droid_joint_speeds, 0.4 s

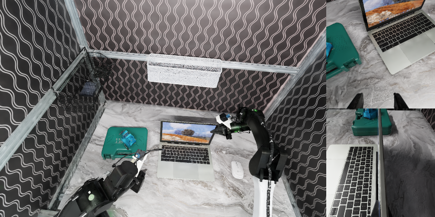R joints 0 144 138 -89 -63 -96, 473 -164 153, -3 90 -44, 100 3 -1, 3. L joints -44 40 44 -46 -14 -12, 200 173 203, 69 -31 -65, -42 -91 -1, 37. Camera -60 76 876, 67 5 -74, 11 -99 3

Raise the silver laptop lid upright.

[0.00, 0.01, 0.01, -0.01, 0.00, -0.01, 1.00, 0.00, 0.00, 0.00, 0.00, 0.00, 0.00, 0.61]
